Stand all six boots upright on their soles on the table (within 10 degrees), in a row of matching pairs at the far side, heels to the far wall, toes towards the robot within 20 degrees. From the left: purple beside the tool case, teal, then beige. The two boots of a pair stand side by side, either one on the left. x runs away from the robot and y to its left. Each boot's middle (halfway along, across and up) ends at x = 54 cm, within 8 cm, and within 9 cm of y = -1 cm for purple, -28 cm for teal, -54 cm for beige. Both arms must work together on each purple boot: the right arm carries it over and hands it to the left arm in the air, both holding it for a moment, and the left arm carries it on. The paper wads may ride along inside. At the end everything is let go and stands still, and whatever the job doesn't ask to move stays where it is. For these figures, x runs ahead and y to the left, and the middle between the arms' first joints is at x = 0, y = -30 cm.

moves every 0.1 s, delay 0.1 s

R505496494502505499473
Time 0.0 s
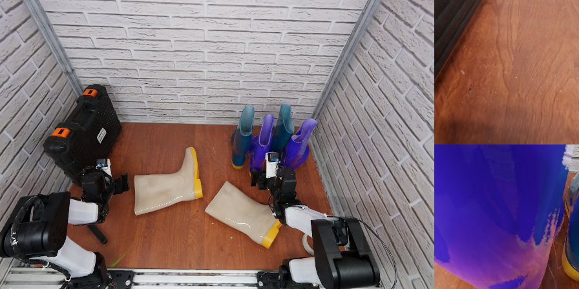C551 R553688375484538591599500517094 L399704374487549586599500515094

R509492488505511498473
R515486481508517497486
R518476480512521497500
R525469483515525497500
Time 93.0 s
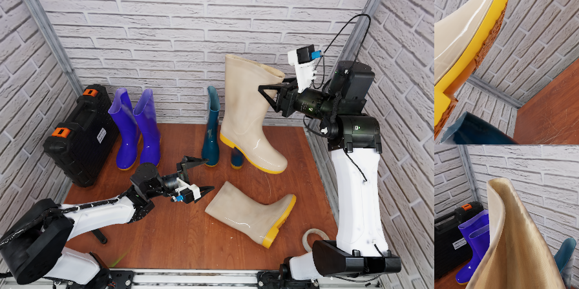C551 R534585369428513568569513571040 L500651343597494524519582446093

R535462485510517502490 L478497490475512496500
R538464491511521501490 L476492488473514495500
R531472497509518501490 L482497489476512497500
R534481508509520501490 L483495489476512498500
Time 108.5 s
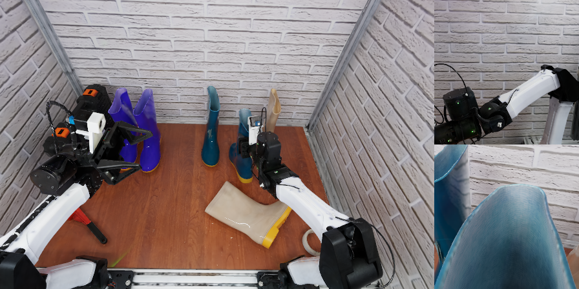C551 R534652388484527595598492519061 L464599327597476494493497400093

R497425496524496504490
R498427497524497504490
R499420486522492505490
R499419475518486506490
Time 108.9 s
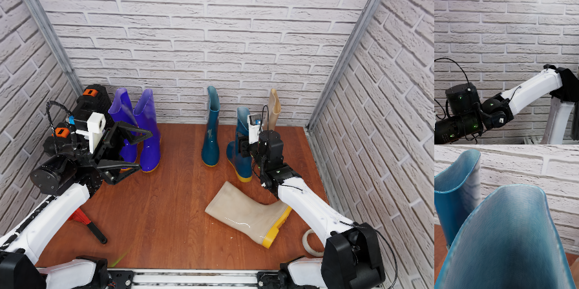C551 R533646387479524595597492523061 L464599327597476494493497400093

R496426466513480507490
R489438463509476506490
R480452466507473505490
R474463469505471505490
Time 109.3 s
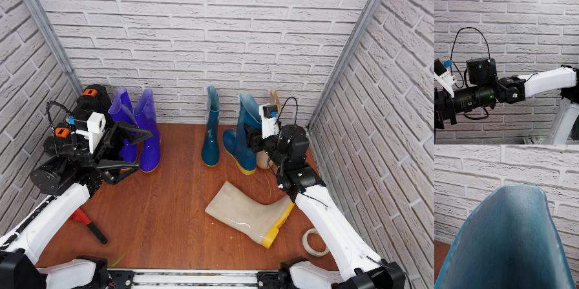C551 R533625376463513592592495538061 L464599327597476494493497400093

R471468471505470505490
R470465471506470506490
R470460470508471507490
R469456468510471508490
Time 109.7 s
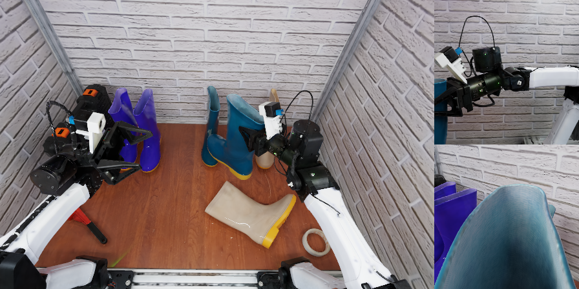C551 R526619367439514578579500562061 L464599327597476494493497400093

R469457467510471509490
R469461467510471509490
R468466466508471509490
R467468465508471509490
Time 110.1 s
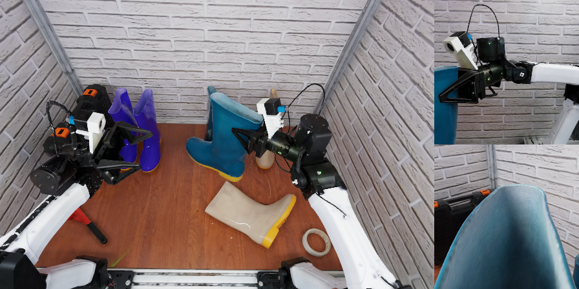C551 R518609357420506559559503580061 L464599327597476494493497400093

R467469465508472509490
R466470463507472509490
R476477476506479507490
R478480477505480507490
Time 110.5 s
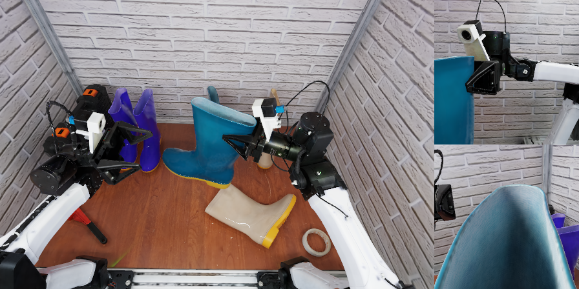C551 R509602345406499535535504594061 L464599327597476494493497400093

R478483478504481506490
R481487486504485505490
R482488486503486505490
R484491490502488505490
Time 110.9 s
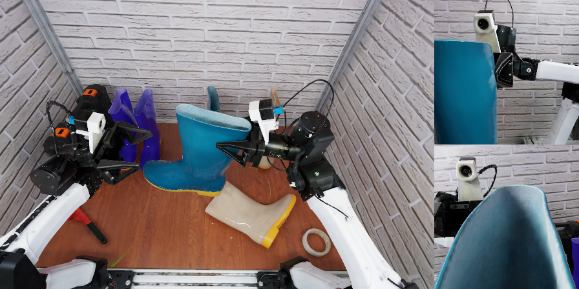C551 R504596335401494516516502599061 L464599327597476494493497400093

R485492493501490505490
R487495498501492504490
R489497502500494503490
R489498505500496503490
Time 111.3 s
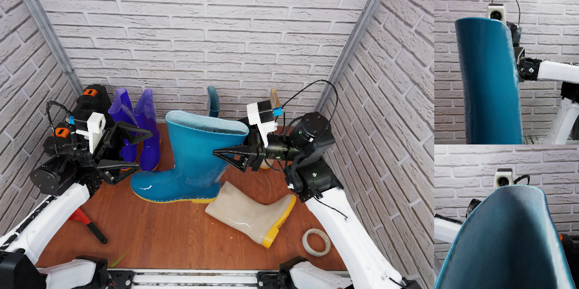C551 R501593328400491503503500600061 L464599327597476494493497400093

R489499506499497503490
R489500507499498503490
R490501508499499502490
R490501509499499502490
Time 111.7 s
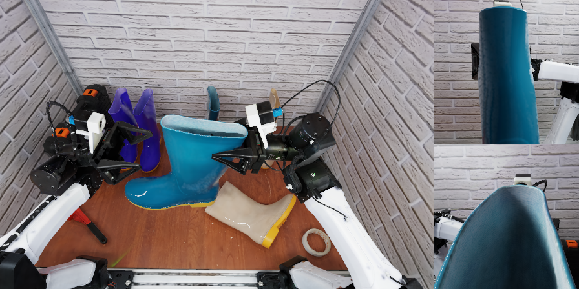C551 R500591324401490496496499600061 L464599327597476494493497400093

R490501510498499502490
R490501512498501502490
R491503515498502502490
R491505518497503502490
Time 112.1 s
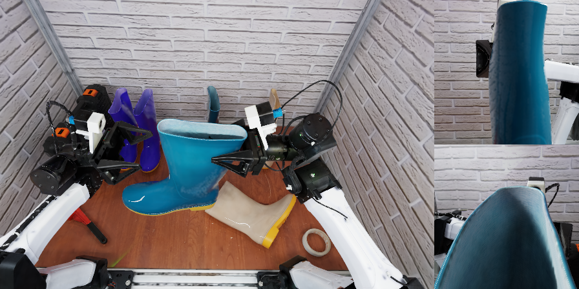C551 R499590321401489491491498600061 L464599327597476494493497400093

R492506520497504502490
R492506521497504502490
R491507521497504501490
R492508520496505501490
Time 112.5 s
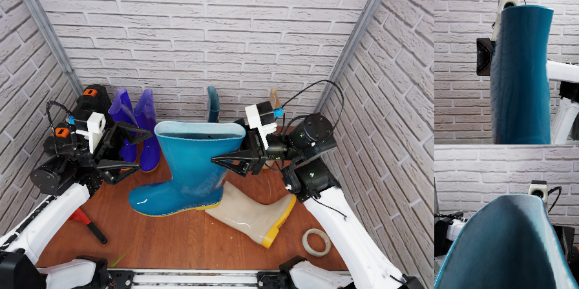C551 R499589321401489490490497599061 L464599327597476494493497400093

R494507516497505501490
R498504510498504501490
R499502505
R499502502
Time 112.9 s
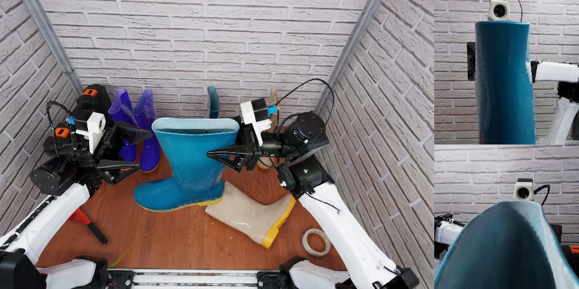C551 R497591325401488494494499600061 L464599327597476494493497400093

R500503501
R500503500
R500502500
hold
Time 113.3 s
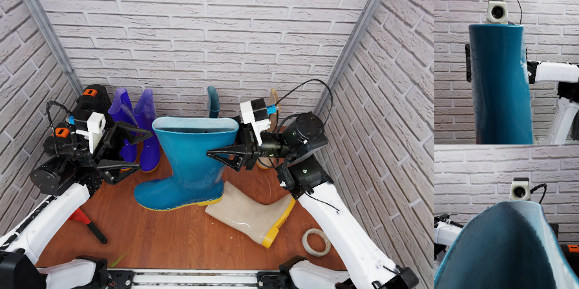C551 R497591326401487495495500600061 L464599327597476494493497400093

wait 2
L505499500499500499500
L509499501499500498500
L515498500499500496500
L519497499499500495500
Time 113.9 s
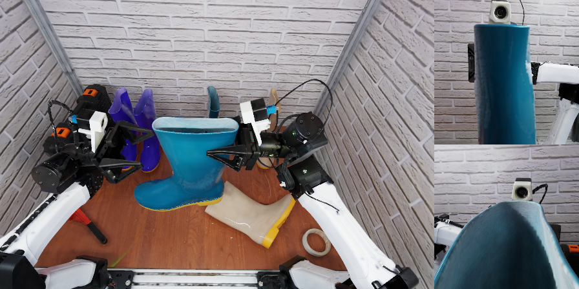C551 R497591326401487495495500600061 L465599328597475494493495400093

L522496500500499495500
L523495503500498496500
L523495504500497497500
L523492503501497498500
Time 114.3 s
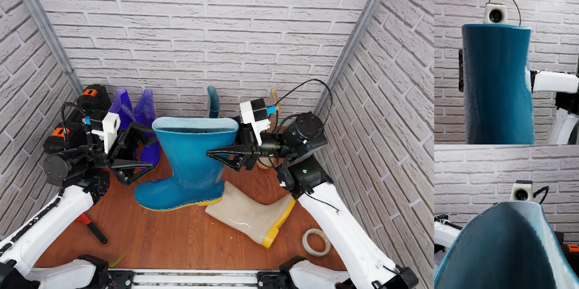C551 R497591326401487495495500600061 L472599327596472493490492401093

L522488500503497498500
L521484498505497498500
L520485498505497498500
L520486499504497499500
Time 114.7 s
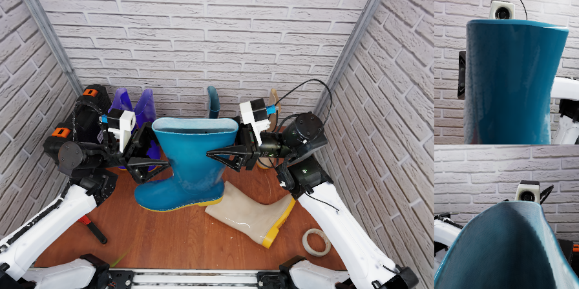C551 R497591326401488494494500600061 L480598327595471494491490401093

L520488499504498499500
L520489500503498499500
L513492500503498499500
L506493499504498499500
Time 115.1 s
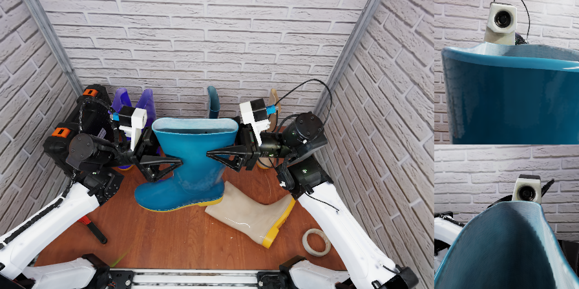C551 R497591326401488494494500600061 L486596327596471495492490401093

L501492498505499499460
L500491496505500498460
L499490496505500498460
R499500496 L500491497504500498460
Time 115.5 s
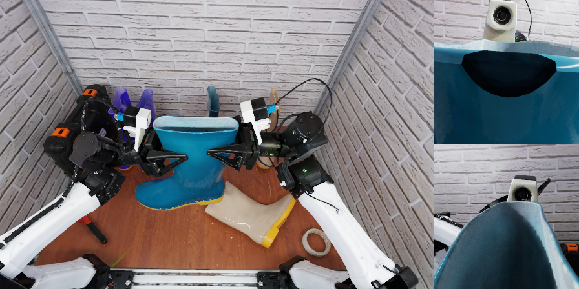C551 R497591327401488496496501600061 L488596327596472495492490401064

R499500496 L499492497504500498460
R499500497 L499492497504500498460
R499501497 L499494498504499498490
R499502497 L499494498504499498490
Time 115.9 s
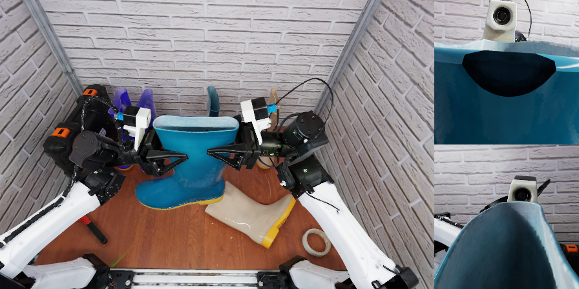C551 R497591327401487496496500600061 L488595327596472495492491401064

R499502497500499500530 L498495498503499498490
R499502497500499499530 L498495499503499498490
R499503498499499499526 L499495499
R500508504496500498500 L497493496
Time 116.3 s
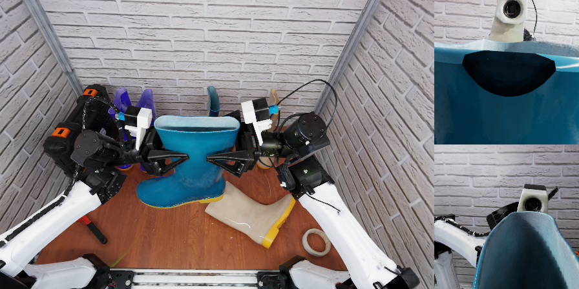C551 R497588324401486494494496600089 L488596328596472495493492401064

R499513508495501497500 L496491494
R499513508495500497500 L495491494
R499513508495500497500 L496491495
R503511508495500498500 L496491495
R509508510495500500500 L496492495
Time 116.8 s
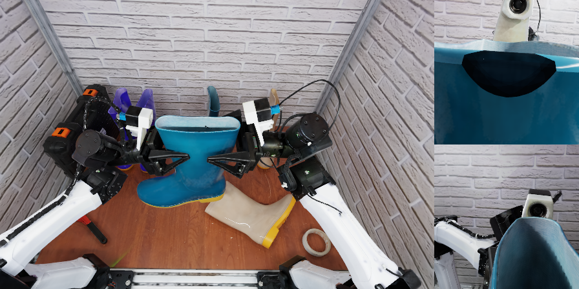C551 R497589324401486493494496600090 L488596328596472495493492401064

R516505510497500501500 L485495502501498499490
R521500506 L475499510501496499490
R523501501503499502500 L475508524500492500490
R523503498504499501500 L481519533500490502490
